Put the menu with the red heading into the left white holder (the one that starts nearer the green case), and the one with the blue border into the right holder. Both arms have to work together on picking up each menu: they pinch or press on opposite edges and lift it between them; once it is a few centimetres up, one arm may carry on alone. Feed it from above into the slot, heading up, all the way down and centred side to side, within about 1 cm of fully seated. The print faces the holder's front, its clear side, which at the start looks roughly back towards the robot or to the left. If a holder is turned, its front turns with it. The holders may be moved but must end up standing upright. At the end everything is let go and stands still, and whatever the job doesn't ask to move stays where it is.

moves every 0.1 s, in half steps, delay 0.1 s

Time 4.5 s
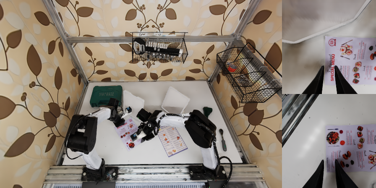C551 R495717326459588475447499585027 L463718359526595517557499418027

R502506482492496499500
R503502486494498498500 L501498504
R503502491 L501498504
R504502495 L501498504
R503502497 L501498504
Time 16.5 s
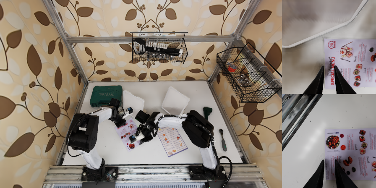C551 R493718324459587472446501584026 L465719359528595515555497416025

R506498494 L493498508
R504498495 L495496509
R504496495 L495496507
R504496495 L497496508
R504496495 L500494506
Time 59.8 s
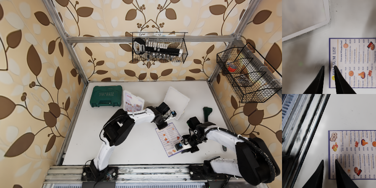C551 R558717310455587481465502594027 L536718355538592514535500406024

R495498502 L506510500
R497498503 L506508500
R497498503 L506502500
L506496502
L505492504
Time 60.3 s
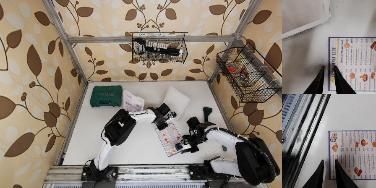C551 R558717310455587481465503594027 L536720355536592514536500407024

L501494503
L501496503
hold
hold
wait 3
R503506503 L499502497
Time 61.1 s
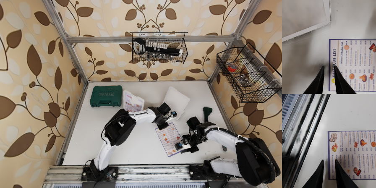C551 R557716310454587482466502594027 L537719355537592515536501407024

R507514505 L501504496
R509520505500498500500 L502506494
R512524502 L503506492
R510520502 L503506492
R508518501 L502510494
R506518500 L501514496
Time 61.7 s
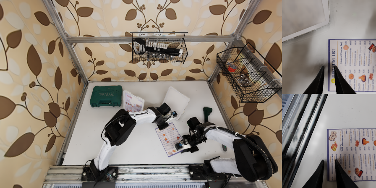C551 R558719311454587482465501594027 L537719355537592515536500407024

R505518498 L501518496
R505518498 L499522496
R504516499 L498524495
R504516499 L496524494
R505514498 L496524492
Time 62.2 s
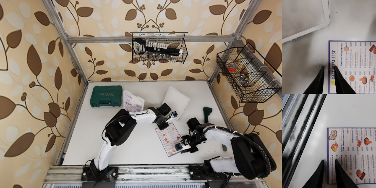C551 R558721311454587482465501594027 L538720355538591515536501407024

R507514498 L495524492
R507514498499498497473 L493522491496502505475
R508512496499498497473 L493522491496502505475
R512514496498498495490 L493518491497502503490
R513514500499498496493 L493514491497502503492
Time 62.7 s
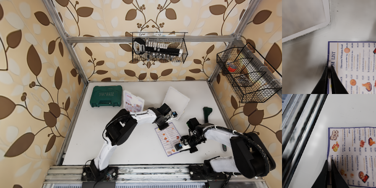C551 R557721311452586481465501594008 L538721355537592515536501407008

R511512500499498496493 L495512492497502503492
R511512500500498494493 L495510492497502503492
R511512500501498492493 L495510492
R511512500501498492493 L495510492
R511512500501498492493 L495510492
R511512500501498492493 L495510492
R513512500501498492493 L495508492
R513512500501498492493 L495508492
R511512500501498492493 L495508492
R511512500501498492493 L495508492
R511512500501498492493 L496508492
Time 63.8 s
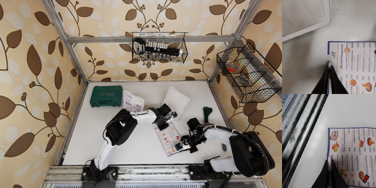C551 R557721311451585481465501594008 L538722355537591515536501407008

R513512500501500492493 L496506494
R510508502503500492493 L498500493
R509502503505498493493 L497494490
R505490508512498496493 L498474487501500503492
R502478511520500499493 L498454482
R496464516526500503493 L500428477505500504492
R491454518528500506493 L500404472509500505492
R486454516524502509493 L500378483516498504492
R484456515524502511493 L504354501525496503492
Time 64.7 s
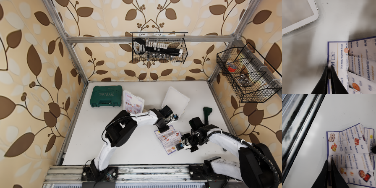C551 R556715315449586494464485592008 L537720348532594511532500405008

R488470510514504507493 L509362522527492495492
R480476514515504512493 L511354529534492495492
R474478518518504515493 L506352530536492500492
R473478520519504518493 L507358528536494500492
R466472530524504522493 L507344528540496500492
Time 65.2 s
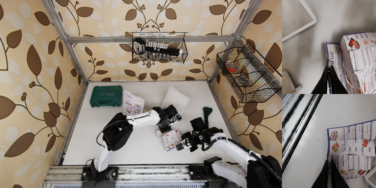C551 R554711317444582507466470589008 L537706345523595519529512405008

R459470536527504525493 L499340527544496503492
R466474528522502521493 L498360529538494501492
R471474528520504520493 L498370529535494498492
R467470533523504523493 L492366527538496501492
R459468536528504527493 L490348526543496505492
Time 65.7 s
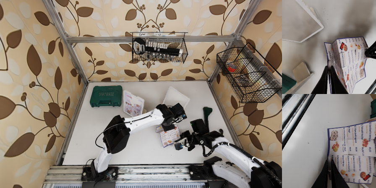C551 R550709321437576517471456585008 L536694345514594530525526407008

R465470532523502523493 L497360526539498499492
R467466533524502522493 L496378524535496498492
R463458538527502525493 L485386524536496507492
R455456541532502529493 L485366524541498511492
R461458537529502525493 L494370523540498506492
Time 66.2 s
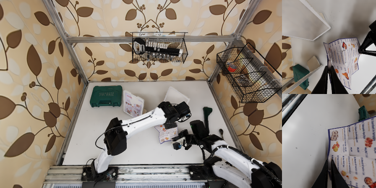C551 R545708325431568526476445580008 L536680346510590542521540411008

R457446542530504528493 L491380520543500511492
R456438544530504530493 L482392521546500521492
R455428541527506531523 L486392527549504522492
R460422541523506530523 L486386527552508521492
R474420531518506526518 L486386531551514512492
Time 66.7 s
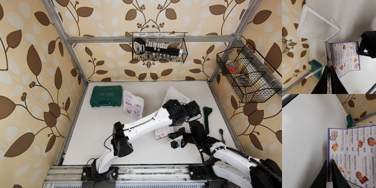C551 R538702330422552535486431571029 L539663346503579561507560421008

R487422523515506523500 L494386540549520505492
R507424511513506517500 L504388548549528494492
R521424501512504515500 L511370551550534480492
R533434497503506514540 L519348552550540467492
R522452497500502511540 L519346547544526461492
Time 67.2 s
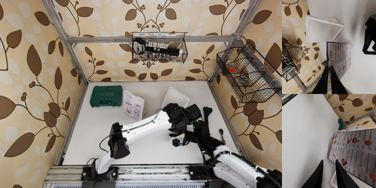C551 R541692331420543542496426567048 L539660349509570571480571432008

R506470496498498506526 L517362540535514462492
R508468495497498508506 L522374538532518465492
R515460505495506513500 L522380538535528468492
R520452514491514518500 L520370544538536467492
R510454512496510516500 L514360537535526464492
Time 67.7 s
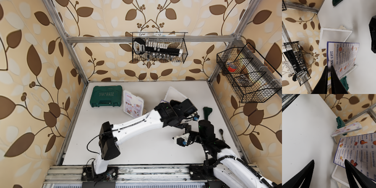C551 R545691331421543543501431572074 L544655354526562574472578444008

R501458509500504513500 L511358528529514462492
R501458515494508517500 L515356524531520460492
R506454524488516521500 L515358529535528464492
R512448532484524526500 L516348533539538463492
R507450526492518523500 L508350531535526462493
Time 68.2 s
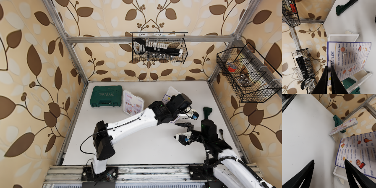C551 R547689332421542545510437577074 L548649358541555573468583455008

R507448528491518524500 L511342528538530461493
R502452524498512518500 L507356515531522462493
R508446531496516524500 L509352516535528464493
R510440536495520526500 L507346522537534462493
R509442533498518523500 L499352521534526466493
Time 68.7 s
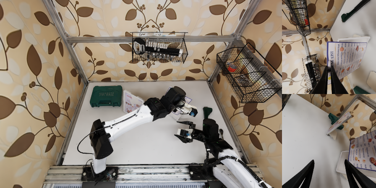C551 R550687335423539551527448581074 L553642363559545567465589471008

R512436536496518524500 L501344520536530464493
R510442531499512519500 L499356508531520467493
R518436538496516522500 L505346510535528464493
R509442529502510518500 L500354511532520465493
R520432539498514523500 L503344520535526464493
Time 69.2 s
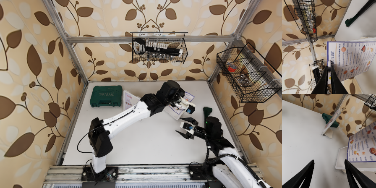C551 R553684339425537556540459582074 L555637365572537558466592483008

R514440531502510518500 L500356517531518467493
R525428543498514523500 L508354518536526466493
R533422548495516526500 L511358521537534469493
R548414560491520531500 L516356525541542468493
R555408558491520531500 L514358526541540468493
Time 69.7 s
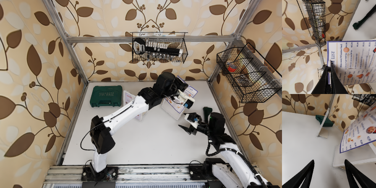C551 R558679346428534560553470580074 L558628369583528548470595497008

R555412552490518533500 L513366517539540469493
R536430535495512526500 L508378503534530472493
R537438533493510525500 L506392502529522472493
R543438535492512527500 L504406506527516474493
R541440534494512521500 L500408511524510475493
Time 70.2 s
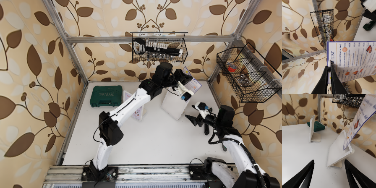C551 R570670356432529568568489573074 L564621374594516531479597512008

R538442537497510520500 L499414519524504475493
R529448536498508518500 L496418522522500474493
R527454536498508516500 L495414519523500472493
R519458537504506512500 L496414522521498471493
R508458537507504509500 L496412524521498471493
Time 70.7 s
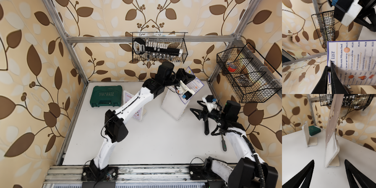C551 R576666362434527570574503567074 L569623377595513527483597516008

R507460539511504506500 L493410525521496471493
R505460532511502504500 L487408519518496473493
R503460527513502500500 L484410515516496474493
R500462523513502498500 L484408513516496474493
R496464524513502498500 L486408516516496474493
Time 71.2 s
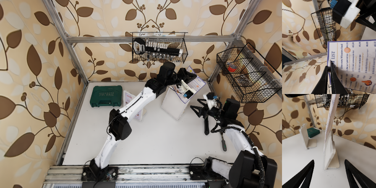C551 R577667365434526571575508566074 L572624381596509526486597519008

R496466524514502497500 L486414516515496476493
R501468522514502497500 L484418515513494475493
R504468518512502496500 L482422515513494477493
R505466517512502496500 L479420511512494479493
R503466516511502498500 L478418509512494479493
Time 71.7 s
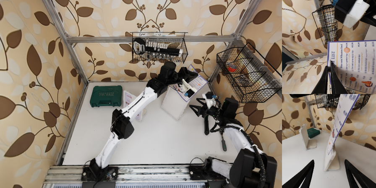C551 R576667366434525571574507567074 L574624382596506526489597520008

R503466514511502498500 L476418508512494479493
R502472511511502498500 L475416506512494479493
R502482507507502498500 L475416506512494479493
R501492504 L475416506512494479493
R499494502 L475422504511494481493
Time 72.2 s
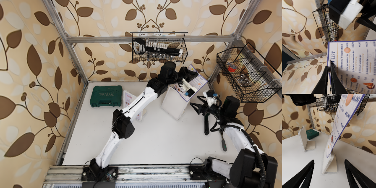C551 R577663368435522572575503566074 L573622383596504526491597521008

L480438501509496486493
L488460498505498491493
L492470493504500495493
L498490495
hold
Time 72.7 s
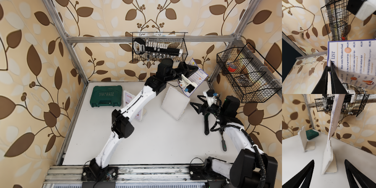C551 R577662368435522573575503566074 L571613384596495527498597526008

hold
hold
hold
hold
hold
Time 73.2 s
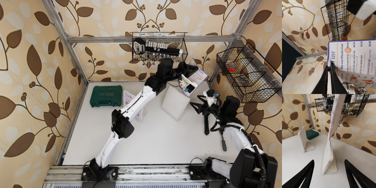C551 R577662368435522573575503566074 L571613384596495527498597526008

hold
hold
hold
hold
L498496499
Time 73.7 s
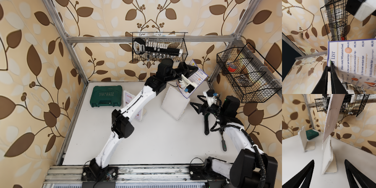C551 R577662368435522573575503566074 L571614384596496527497597525008

L498496499
L498496499
L499494497
L499494497
L501496498
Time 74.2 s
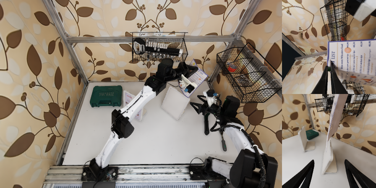C551 R577662368435522573575503566074 L571614383596496527497597525008

hold
hold
hold
hold
hold
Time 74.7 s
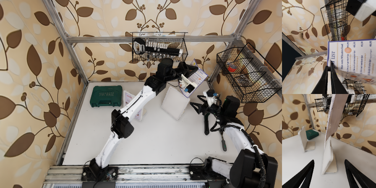C551 R577662368435522573575503566074 L571614383596496527497597525008

hold
hold
hold
hold
hold
